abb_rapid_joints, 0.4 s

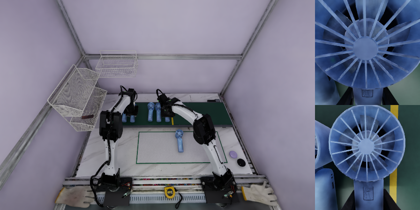R joints 34 137 121 -57 12 33, 458 -24 63, 35 -1 -94, 0 -100 1, 34. L joints -8 129 110 -66 0 -9, 454 242 64, 9 -1 -100, 0 -100 1, 34. Camera -118 64 894, 63 -1 -78, -1 -100 1
T_ROB_R: MoveAbsJ [34.0,137.1,121.5,-57.2,12.2,33.1], vmax, fine, tool0;
T_ROB_R: g_MoveTo 34.4;
T_ROB_L: MoveAbsJ [-7.8,128.5,109.7,-66.4,-0.2,-8.7], vmax, fine, tool0;
T_ROB_L: g_MoveTo 34.4;

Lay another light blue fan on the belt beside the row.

T_ROB_R: MoveAbsJ [33.8,137.3,120.3,-54.3,11.9,33.0], vmax, fine, tool0;
T_ROB_R: g_MoveTo 21.0;
T_ROB_L: MoveAbsJ [-7.9,128.6,108.9,-64.2,-0.5,-8.8], vmax, fine, tool0;
T_ROB_L: g_MoveTo 20.9;
